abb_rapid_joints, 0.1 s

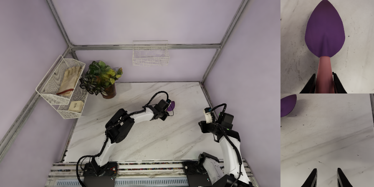R joints -26 48 33 -39 -18 -23, 236 -353 131, 63 6 -77, 8 -100 -1, 32. L joints -51 125 90 -17 -5 -6, 360 -121 62, 45 -43 -78, -69 -73 0, 26. Camera -117 63 888, 63 -1 -77, -2 -100 0
T_ROB_R: MoveAbsJ [-26.1,47.9,33.2,-39.4,-18.4,-23.3], vmax, fine, tool0;
T_ROB_R: g_MoveTo 31.9;
T_ROB_L: MoveAbsJ [-51.5,125.0,89.8,-16.7,-5.0,-5.7], vmax, fine, tool0;
T_ROB_L: g_MoveTo 25.9;

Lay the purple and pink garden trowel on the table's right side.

T_ROB_R: g_MoveTo 32.1;
T_ROB_L: MoveAbsJ [-54.6,129.7,97.9,-20.0,-7.4,-8.8], vmax, fine, tool0;
T_ROB_L: g_MoveTo 19.5;
